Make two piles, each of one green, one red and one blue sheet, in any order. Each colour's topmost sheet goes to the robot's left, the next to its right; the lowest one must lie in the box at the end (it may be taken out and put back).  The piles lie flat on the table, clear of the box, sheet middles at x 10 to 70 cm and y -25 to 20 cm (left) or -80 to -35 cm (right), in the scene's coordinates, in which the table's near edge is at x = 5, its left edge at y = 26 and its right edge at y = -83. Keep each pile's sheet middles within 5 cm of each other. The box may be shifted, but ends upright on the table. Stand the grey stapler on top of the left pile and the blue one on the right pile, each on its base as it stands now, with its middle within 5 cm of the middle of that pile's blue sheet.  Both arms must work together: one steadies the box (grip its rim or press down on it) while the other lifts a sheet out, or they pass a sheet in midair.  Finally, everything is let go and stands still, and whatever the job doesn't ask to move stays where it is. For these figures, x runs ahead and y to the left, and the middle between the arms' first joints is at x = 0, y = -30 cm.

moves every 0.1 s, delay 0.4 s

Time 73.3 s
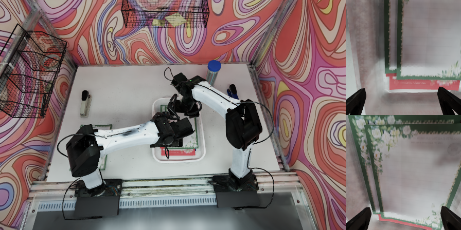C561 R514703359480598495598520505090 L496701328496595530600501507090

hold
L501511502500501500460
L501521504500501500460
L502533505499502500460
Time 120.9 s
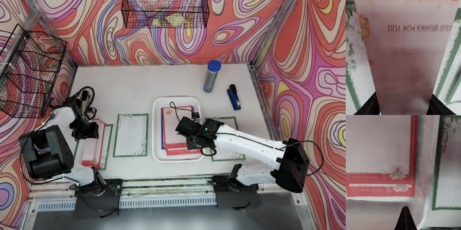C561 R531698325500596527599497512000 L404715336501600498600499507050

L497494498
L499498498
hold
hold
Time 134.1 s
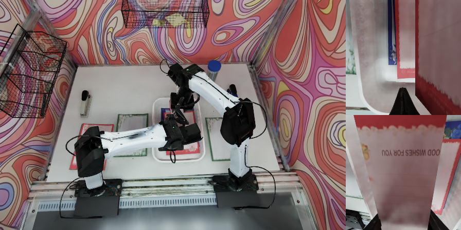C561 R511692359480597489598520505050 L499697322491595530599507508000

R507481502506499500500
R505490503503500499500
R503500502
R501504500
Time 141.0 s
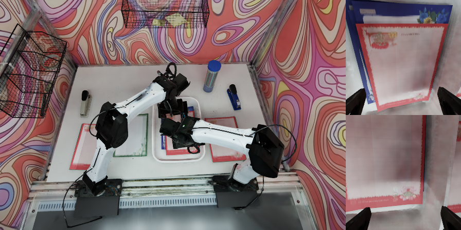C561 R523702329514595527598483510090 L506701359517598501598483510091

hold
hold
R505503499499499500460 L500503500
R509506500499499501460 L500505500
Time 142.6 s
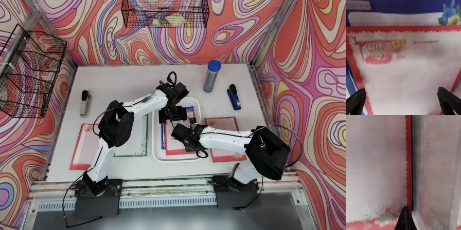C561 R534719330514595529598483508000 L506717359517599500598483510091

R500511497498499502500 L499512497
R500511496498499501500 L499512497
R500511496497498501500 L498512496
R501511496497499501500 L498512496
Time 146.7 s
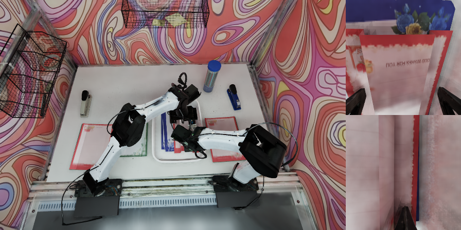C561 R533722332512594532598484508000 L519720362518598504598482509091

R503511492495499500500 L497503496499501501492
R503511492495499500500 L496503496499501501492
R502502488495499500500 L496503497
R501493485495499500500 L496503497
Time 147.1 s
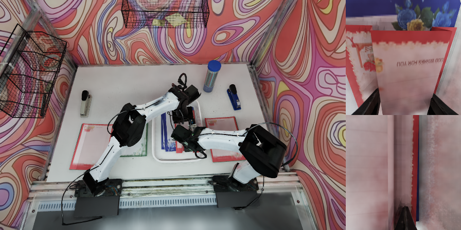C561 R533722332512594532598484508000 L519720361518598502598482509053

R498474480495499500500 L496492496
R495456475495499501500 L496481497
R492442476497500502500 L495460497
R495438476 L495440500
R503452478497502499500 L487420505504500499494
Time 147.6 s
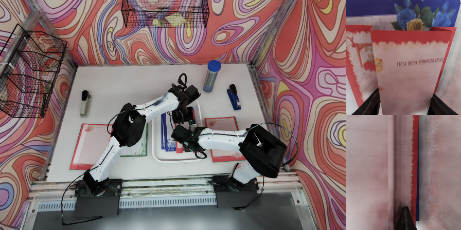C561 R533721330513594531598483509000 L519720361518598502598482509053

R508465480496503497500 L476407508506500497494
R511480485497503497500 L453408507507499498494
R509488490498502498500 L436403510509499496504
R507492493 L419416513510499495500
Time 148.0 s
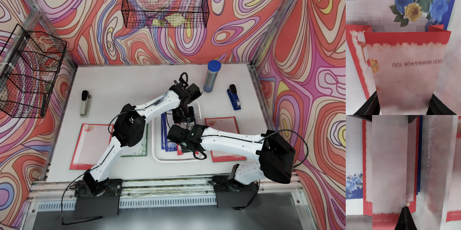C561 R527703325508595531599488512000 L520712358517599496598484509051

R504492495 L409437512511500496500
R502492496 L407461510510502497500
R501492497 L412474512510503497500
R500493498 L417477515512504497500
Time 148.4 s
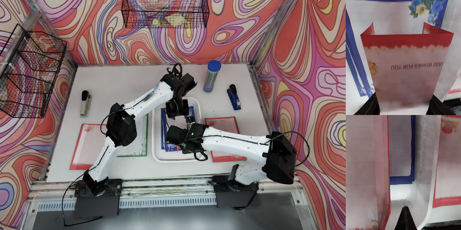C561 R530700322513595529598483510000 L505695357516598494598484512050

R499495499 L417475516513505496500
R499498499 L423483515514506497500
L430492513514506498500
L454508512514507499500
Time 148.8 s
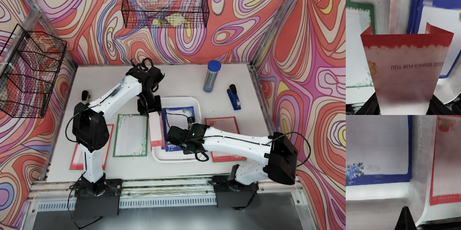C561 R530699321513595529598484510000 L474693355515598490597487518050

L474518513514507499500
L489521516515507499500
L495521520516506499500
L497514523517504499500
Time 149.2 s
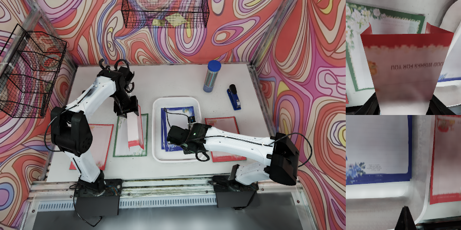C561 R530698321512595529598485510000 L451697354517598489597485520050

L498510524516503499500
L497506524514503500500
L497504523513503500500
L496497521512502500500
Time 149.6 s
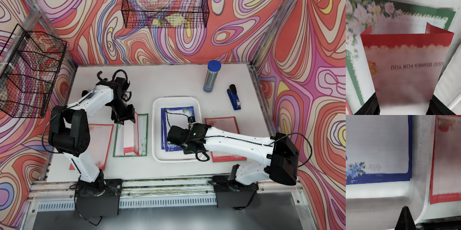C561 R530698321512595529598485510000 L450710352517598489597484516050

L496491518511502501500
L496486517511502501500
L495485517510502501500
L494485516510502501500
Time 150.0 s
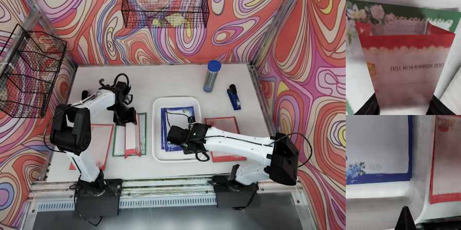C561 R530698321512595529598485510000 L450716354518598492597483515050

L494485515510502501500
L495486514509501501500
L495486512508501501500
L496487510506500501500
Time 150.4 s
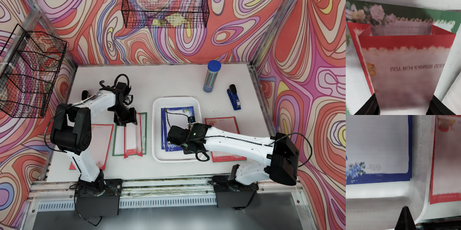C561 R530698321512595529598485510000 L450717355519598494597482514050

L498492507504500501500
L499496505
L500498502
L501498501
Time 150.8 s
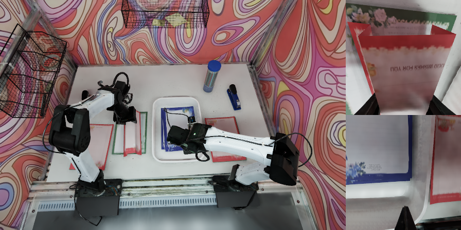C561 R530698321512595529598485510000 L449714357518598499598482512050

hold
hold
hold
hold
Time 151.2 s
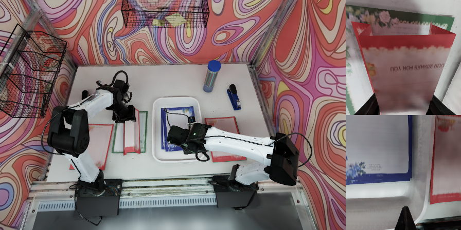C561 R530698321512595529598485510000 L449713358517598501598483511050

hold
R504504511 L500500499500500500540
R508508523 L500500499500500500540
R511512530499501499500 L504489499500500500525
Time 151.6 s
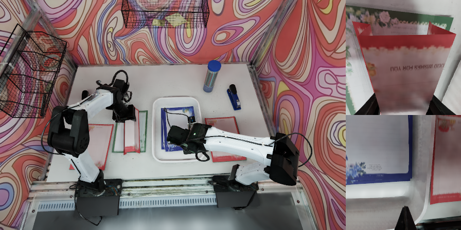C561 R530698321512595529598485510000 L449713358518598501598482511050

R512515530 L509479499
R508515518498497497500 L527462500
R505514507497496496500 L543452498
R503512500497497497500 L564463495
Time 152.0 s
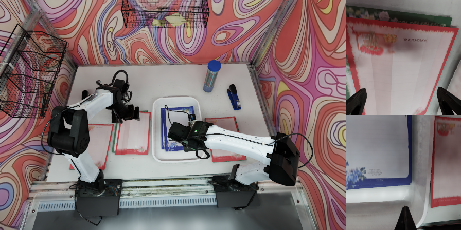C561 R531698327510595530599487507000 L449713358518598501598482511090

R503511498497498497500 L574481491495498501500
R504511498497499497500 L578504489492496503500
R505511497497499496500 L579519491490495504500
R504509497498499497500 L573526494491494505500
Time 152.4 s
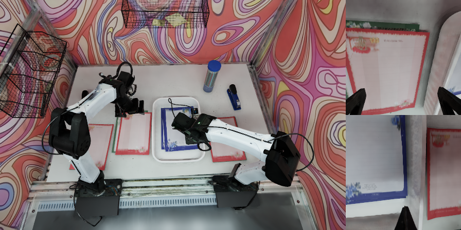C561 R533699332511595530599487507000 L462697362520598507598480506091

R502505499 L568525497494494504500
R501502500 L549523498495494504500
L534523498496494504500
L514520497496494504500
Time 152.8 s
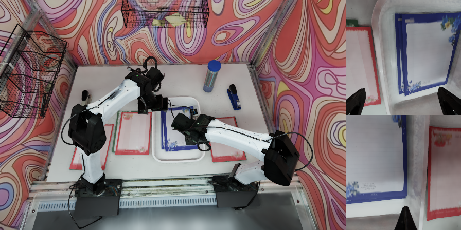C561 R533701331512595528598484509000 L491695360520598503598479504091

L502518499496495505500
L497516499496496504500
L498516500497498504500
L498517500497498504500
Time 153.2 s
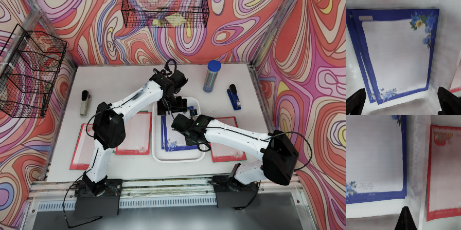C561 R533702331512595528598484509000 L507697360521598503598479506091

L498517500497498504500
L498515499497499503500
L499510499
L500503500
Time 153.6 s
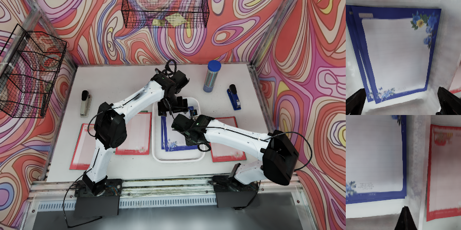C561 R533702331513595528598484509000 L507698360520598502598480508091

hold
hold
R501512501 L500511500
R501524502500499499500 L501522501
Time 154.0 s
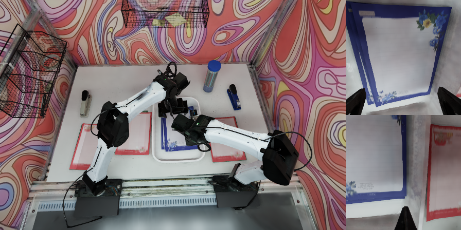C561 R533702331513595528598484509000 L506701360517598500598483509091

R501536503 L500535501
R498541506501497500500 L501543502
R495535508502498502500 L502540503
R492528509503498503500 L503534504
R490519509504499504500 L503524504
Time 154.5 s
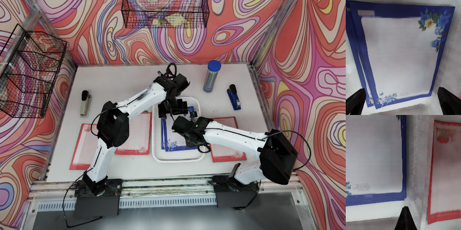C561 R535709330515595527598481510000 L506706360517599499598483510091

R491514508503499504500 L503518504
R493512506503499503500 L502518503
R495511505502499503500 L500520502
R497509504 L499518500
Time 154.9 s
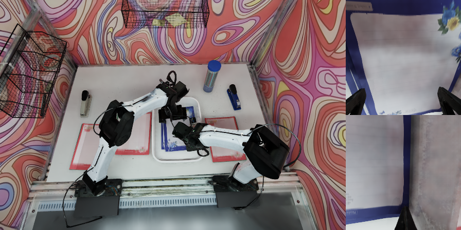C561 R535720331516595527597481512000 L506717360516599499598484510091

R499510502 L498515500
R499510501 L498513499
R499509501 L498512499
R499509500 L498512499
